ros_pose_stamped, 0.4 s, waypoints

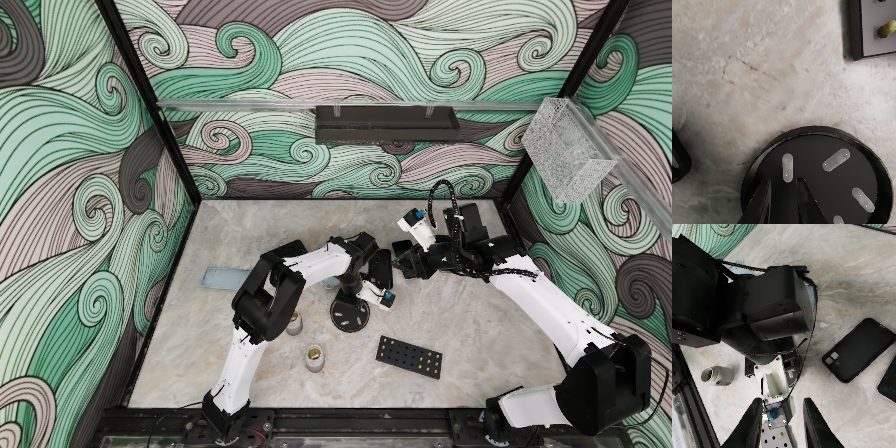R 314 -92 238, 31 69 -65, 70 -63 -34, 30. L 304 -6 32, -8 -25 -97, -90 43 -3, 20. Camera -135 62 908, 64 0 -77, 0 -100 0
right_pose: {position: {x: 0.3139, y: -0.0923, z: 0.2379}, orientation: {x: -0.854, y: -0.308, z: -0.291, w: 0.302}}
right_gripper: {position: 0.0297}
left_pose: {position: {x: 0.3042, y: -0.0061, z: 0.0325}, orientation: {x: 0.528, y: -0.839, z: 0.083, w: 0.101}}
left_gripper: {position: 0.0205}

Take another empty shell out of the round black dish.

right_pose: {position: {x: 0.3141, y: -0.0922, z: 0.2382}, orientation: {x: -0.854, y: -0.308, z: -0.292, w: 0.302}}
right_gripper: {position: 0.0305}
left_pose: {position: {x: 0.3032, y: -0.0017, z: 0.0208}, orientation: {x: 0.534, y: -0.836, z: 0.069, w: 0.104}}
left_gripper: {position: 0.0213}
